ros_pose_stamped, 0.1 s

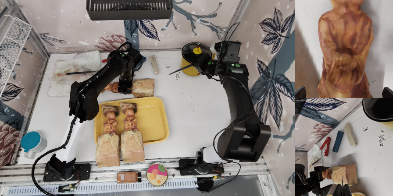R 401 -283 264, 69 43 -58, -19 -67 -72, 1. L 427 41 73, 17 8 -98, 98 -12 16, 90. Camera -129 -45 883, 50 -3 -86, -4 -100 1
right_pose: {position: {x: 0.4008, y: -0.2826, z: 0.2640}, orientation: {x: -0.860, y: 0.230, z: -0.310, w: 0.335}}
right_gripper: {position: 0.0013}
left_pose: {position: {x: 0.4275, y: 0.0411, z: 0.0725}, orientation: {x: 0.745, y: 0.661, z: 0.089, w: 0.027}}
left_gripper: {position: 0.0895}

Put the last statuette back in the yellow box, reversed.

right_pose: {position: {x: 0.4009, y: -0.2824, z: 0.2640}, orientation: {x: -0.859, y: 0.230, z: -0.310, w: 0.335}}
right_gripper: {position: 0.0000}
left_pose: {position: {x: 0.4358, y: 0.0429, z: 0.0495}, orientation: {x: 0.748, y: 0.658, z: 0.086, w: 0.025}}
left_gripper: {position: 0.0901}
